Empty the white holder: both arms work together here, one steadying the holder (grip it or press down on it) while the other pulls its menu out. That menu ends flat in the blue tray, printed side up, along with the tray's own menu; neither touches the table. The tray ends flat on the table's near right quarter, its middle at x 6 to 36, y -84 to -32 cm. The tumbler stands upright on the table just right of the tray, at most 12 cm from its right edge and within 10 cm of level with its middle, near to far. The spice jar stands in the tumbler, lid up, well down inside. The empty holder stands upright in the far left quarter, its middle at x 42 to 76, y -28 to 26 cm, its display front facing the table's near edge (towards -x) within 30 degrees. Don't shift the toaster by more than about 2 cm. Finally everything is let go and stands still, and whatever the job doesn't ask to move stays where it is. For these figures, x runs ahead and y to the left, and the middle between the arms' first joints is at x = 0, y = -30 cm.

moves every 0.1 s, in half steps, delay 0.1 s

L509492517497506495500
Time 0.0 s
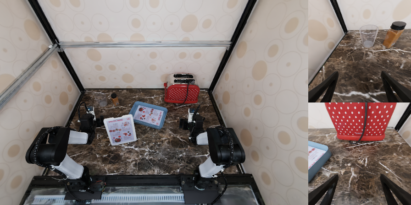C549 R561701384495550586600503504094 L399696384473544586596513524094

L519486535495512490500
L541464571491522483500
L562448598488532478500
L585446611480532477500
L598460605471530479500
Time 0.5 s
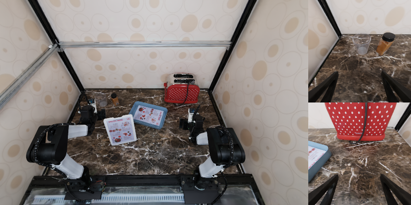C549 R561701384495550586600503504094 L403688397484546587599507515094

L609480589465520483500
L607492574464508487500
L583506550469496493500
L557514532476488497500
L520520510481486501500
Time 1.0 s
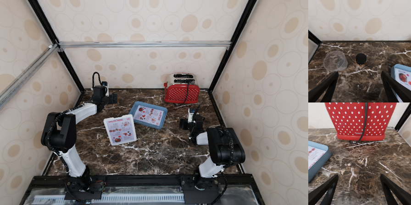C549 R561701384495550586600503504094 L425678417499557582600499502094

L498516501487488502500
L490508499493490502500
L493500502498492501500
L494496507
L493494508
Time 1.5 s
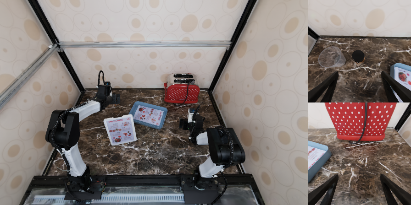C549 R561701384495550586600503504094 L427682417495563578600501506094

L496494507
L499496504
hold
hold
hold
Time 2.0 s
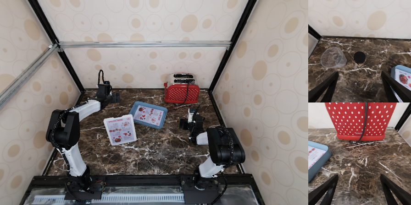C549 R561701384495550586600503504094 L426681417493562578600501508094

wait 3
L499512516
L497526530
L496540547
L498546556
L495536557
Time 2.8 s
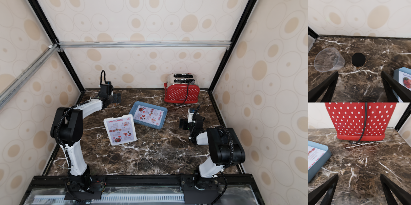C549 R561701384495550586600503504094 L426686422493564576600501508094

L495522553507502498500
L496512547507504498500
L497508543507504498500
L499502531506504500500
L499500516504506499500
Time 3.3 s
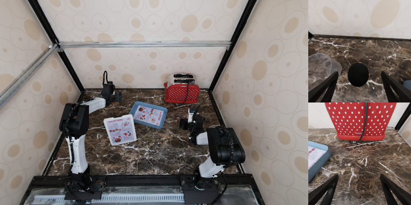C549 R561701384495550586600503504094 L425693430492564577600501510094

L500496506504506499500
L500492506504506499500
L500494506504504499460
L501494504504504499460
L501494502504504499460
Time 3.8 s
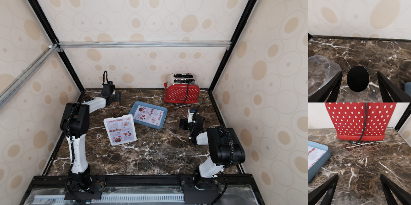C549 R561701384495550586600503504094 L425693432493563577600501509065

L500496500502502501460
L501502498500502500460
L501502498500502500460
L501502498500500500460
L501502496500500500460
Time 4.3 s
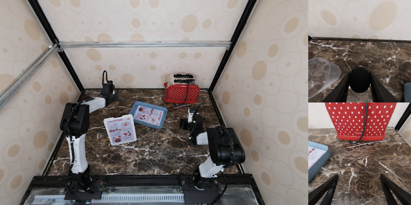C549 R561701384495550586600503504094 L425692432494562578600501507043

L501482498
L501462498
L496434486
L490406476496500499490
L480364463
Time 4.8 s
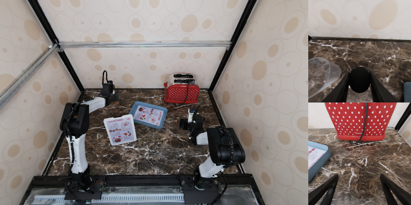C549 R561701384495550586600503504094 L425692431494564577600501507043

L470324460506498495490
L449310468511498497490
L433320473515500498490
L433366480512500502490
L441412480508500502490
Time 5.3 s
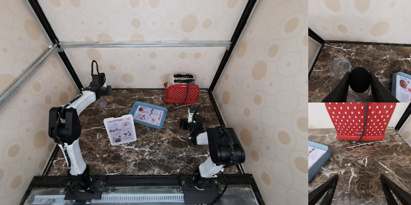C549 R561701384495550586600503504094 L416670425494564576600499508043

L473444486
L496450493506504502490
L507444498510506501490
L506440500513504500490
L506438502513502500490
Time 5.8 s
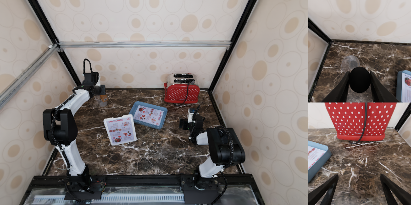C549 R561701384495550586600503504094 L410669423493567574600501509043

L508438502513502500490
L505440504513500500490
L501448502513500500490
L502468501508500500490
L502492501
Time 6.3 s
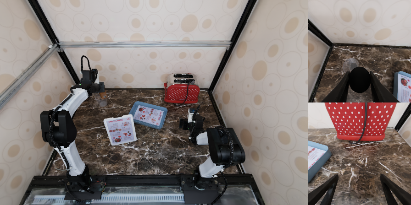C549 R561701384495550586600503504094 L410661423493563577600500508043

L501508504
L501512504
L501512504
L501512504
L501512504
L501512504
L501510504
L501510504
L499512502
L499510502
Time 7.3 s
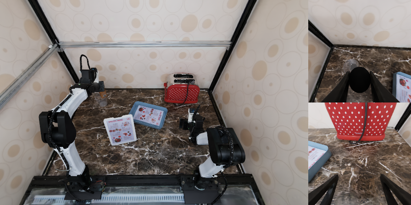C549 R561701384495550586600503504094 L410660423494562578600500508043

L499508502
L500506500
L500504500
hold
hold
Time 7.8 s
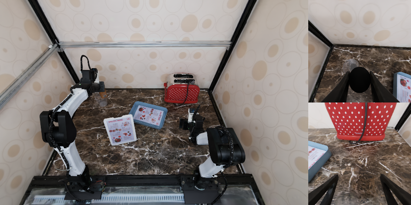C549 R561701384495550586600503504094 L410661424494562578600500508043

hold
L487502509
L473502519
L453504538
L437502548
L435500541
L447502530
L474502511
